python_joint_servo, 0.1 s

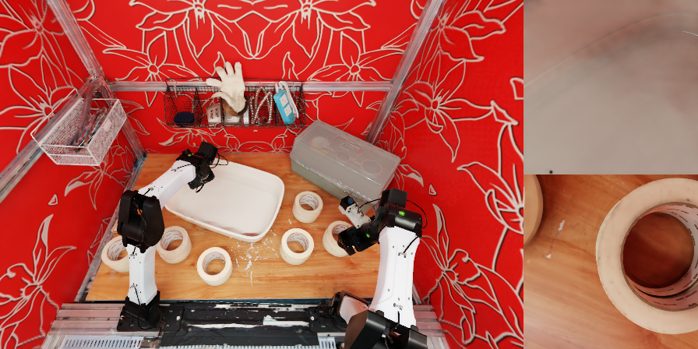R joints -24 62 65 -80 -16 -49, 196 -337 189, 32 16 -93, 46 -89 0, 87. L joints -18 121 104 -52 -26 -50, 484 215 118, 44 31 -84, 58 -81 1, 46. Camera -133 -54 880, 65 0 -76, 0 -100 0
right.servo_j([-0.411, 1.087, 1.139, -1.389, -0.280, -0.859])
right.gripper.move(0.087)
left.servo_j([-0.321, 2.114, 1.816, -0.907, -0.446, -0.865])
left.gripper.move(0.046)

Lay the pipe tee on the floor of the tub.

left.servo_j([-0.304, 2.166, 1.671, -0.683, -0.428, -0.842])
left.gripper.move(0.035)
